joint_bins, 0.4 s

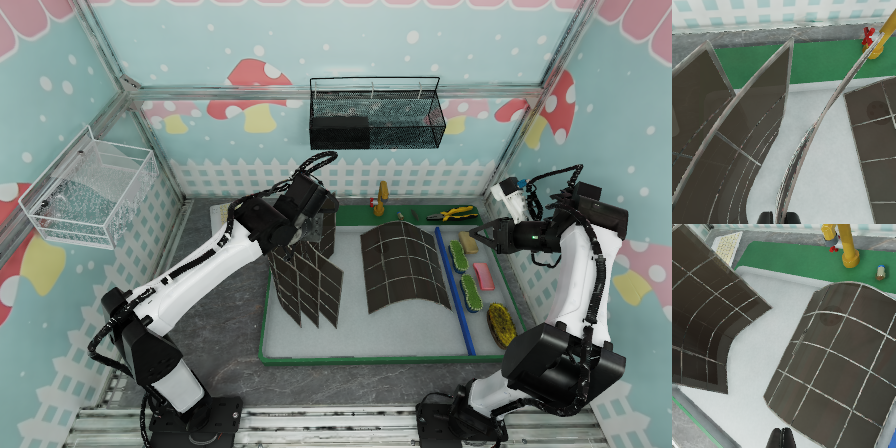R joints -27 88 98 -87 -53 -42, 314 -313 329, 50 64 -59, 48 -76 -43, 0. L joints -43 95 100 -56 -24 -28, 360 69 296, 69 -8 -72, -10 -100 1, 4. Camera -126 -7 878, 64 0 -77, 2 -100 2

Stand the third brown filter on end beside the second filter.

128 128 128 128 128 128 0 128 129 129 127 128 128 0
